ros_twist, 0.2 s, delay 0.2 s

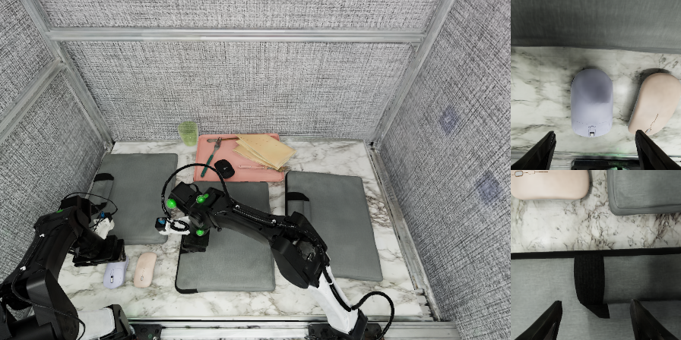R 252 136 89, 2 35 -93, 100 0 3, 63. L 194 376 78, 2 -3 -100, 12 -99 4, 75. Camera -116 -54 887, 63 0 -78, 0 -100 0

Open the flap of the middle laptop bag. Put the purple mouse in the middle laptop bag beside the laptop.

right_twist: {linear: {x: -0.002, y: -0.002, z: -0.019}, angular: {x: -0.04, y: 0.01, z: -0.01}}
right_gripper: {position: 0.062}
left_twist: {linear: {x: 0.000, y: 0.000, z: 0.000}, angular: {x: -0.01, y: -0.01, z: 0.02}}
left_gripper: {position: 0.076}
